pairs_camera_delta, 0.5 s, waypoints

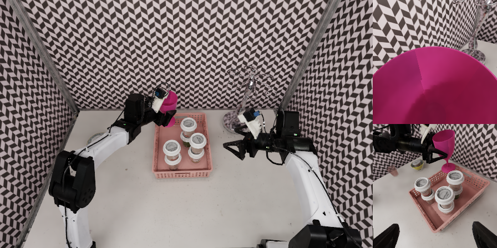R 159 49 743, -80 -7 59, 54 -50 68, 93. L -82 -74 915, 61 -37 70, 74 60 -32, 77. Camera 884, 1 -65 -76

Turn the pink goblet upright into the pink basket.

R: position x=+14 y=-5 z=+17 rotation rx=+6.5 ry=+4.1 rz=-3.4 grip=+1 | L: position x=-1 y=-7 z=+30 rotation rx=-6.8 ry=-1.0 rz=-5.9 grip=-5
